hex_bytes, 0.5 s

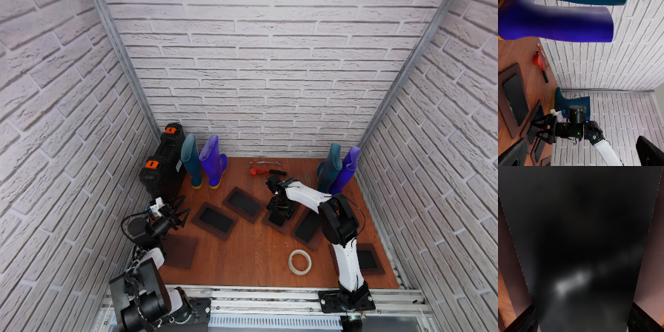R 156 915 455, 0 100 1, 86 0 -51, 74. L -254 722 401, 60 1 80, -1 -100 3, 93. Camera 936, 1 77 64, 100 -1 0

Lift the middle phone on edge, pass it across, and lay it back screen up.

6C1710599C0D6E27AF5BD800800800800800800000
